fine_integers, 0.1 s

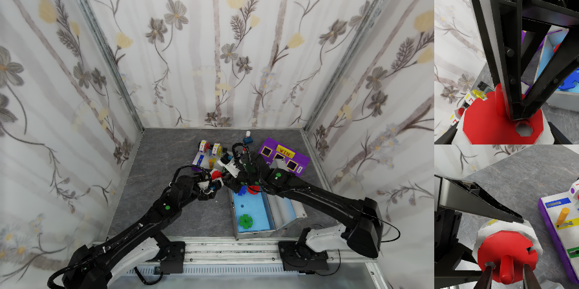R 232 42 242, 31 75 -59, 87 -48 -15, 30. L 239 82 220, 66 -68 -33, -70 -38 -61, 75. Camera -127 73 901, 63 -1 -77, -1 -100 1
23167,4218,24201,-20933,-11339,-9451,3005,23855,8182,21997,18467,-17103,17804,7454

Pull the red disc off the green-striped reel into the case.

23623,4909,24310,-20950,-11153,-9630,2990,23859,8210,21984,18484,-17115,17798,3414
